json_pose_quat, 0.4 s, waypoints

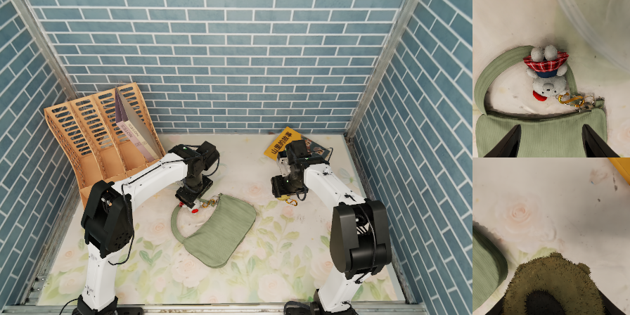R 379 -224 102, 31 17 -94, 22 -97 -10, 62. L 353 76 97, 11 4 -99, 81 -58 7, 65. Camera -127 -59 891, 64 0 -77, 0 -100 0
{"right": {"position": [0.379, -0.224, 0.102], "rotation": [0.067, -0.979, -0.104, -0.164], "gripper": 0.062}, "left": {"position": [0.353, 0.076, 0.097], "rotation": [0.007, 0.888, 0.456, 0.061], "gripper": 0.065}}

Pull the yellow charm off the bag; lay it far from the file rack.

{"right": {"position": [0.341, -0.276, 0.089], "rotation": [0.072, -0.983, -0.120, -0.122], "gripper": 0.058}, "left": {"position": [0.370, 0.103, 0.095], "rotation": [-0.046, 0.870, 0.485, 0.071], "gripper": 0.070}}
